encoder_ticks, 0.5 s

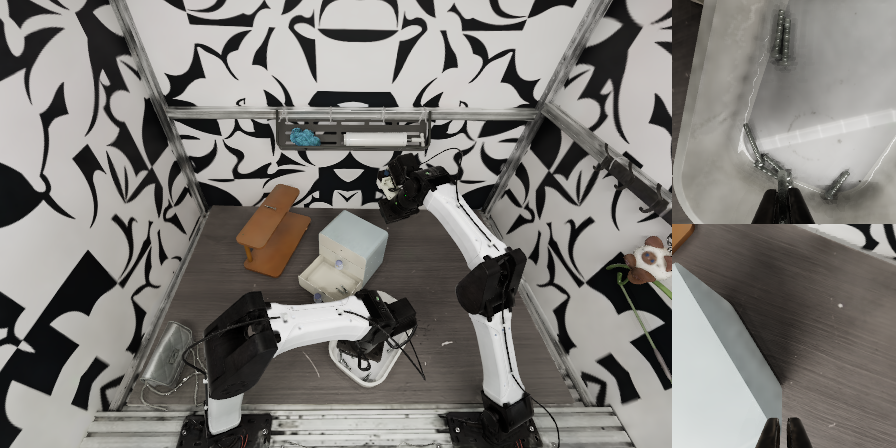R joints 23 130 141 -71 0 0, 499 -101 212, 44 17 -88, 37 -93 1, 3. L joints -67 106 79 -62 -11 -49, 163 6 78, 18 8 -98, -29 -95 -13, 4. Camera -120 75 820, 69 -2 -72, -1 -100 2
2311,3529,3648,1236,2050,2051,3,1281,3256,2950,1338,1918,1489,4

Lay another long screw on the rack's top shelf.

2311,3529,3648,1236,2050,2051,3,1283,3226,2961,1318,1915,1491,0
